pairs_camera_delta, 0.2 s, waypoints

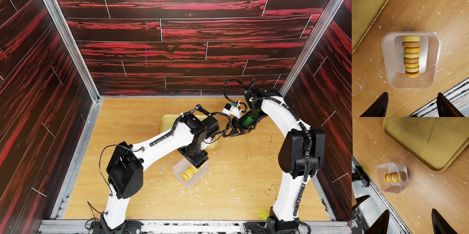R 234 78 855, -59 59 54, 70 4 72, 57. L 67 179 801, 4 60 80, 67 57 -47, 64. Camera 885, -1 -62 -78

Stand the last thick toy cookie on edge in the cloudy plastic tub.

R: position x=+0 y=+0 z=+0 rotation rx=-0.1 ry=+0.0 rz=+0.1 grip=+1 | L: position x=-7 y=+2 z=-6 rotation rx=-2.4 ry=-1.7 rz=+2.0
